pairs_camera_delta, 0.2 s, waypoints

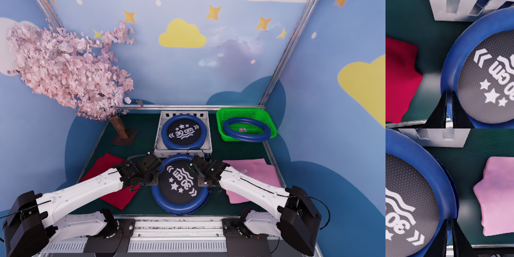R 76 258 706, 2 38 92, 100 -2 -1, 10. L -198 253 706, 7 37 92, 100 -5 -6, 10. Camera 795, 1 -63 -77

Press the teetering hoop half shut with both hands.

R: position x=-4 y=+3 z=+6 rotation rx=-0.1 ry=-0.7 rz=+0.2 grip=-1 | L: position x=+1 y=+5 z=+5 grip=-1
